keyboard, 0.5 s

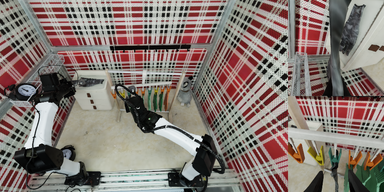R -75 549 481, -29 25 92, 95 0 30, 41. L -446 523 564, -8 46 88, 33 85 -42, 5. Camera 885, 0 75 67, 100 0 0

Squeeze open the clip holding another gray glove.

L> a23 f6 w60 k2 e8 j7 x5
